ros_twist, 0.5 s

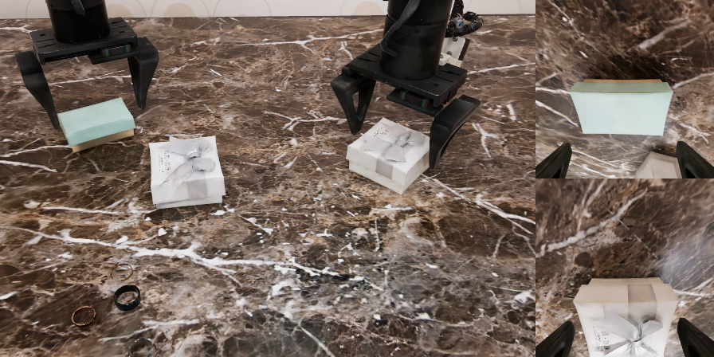R 339 -132 42, -1 0 -100, -65 -76 0, 95. L 387 204 55, -7 0 -100, 46 -89 -4, 94. Camera -146 9 397, 76 0 -65, 0 -100 -1

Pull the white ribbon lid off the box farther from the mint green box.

right_twist: {linear: {x: -0.001, y: -0.001, z: -0.001}, angular: {x: 0.00, y: 0.00, z: 0.00}}
right_gripper: {position: 0.095}
left_twist: {linear: {x: -0.128, y: -0.121, z: 0.054}, angular: {x: -0.06, y: -0.56, z: -0.46}}
left_gripper: {position: 0.095}
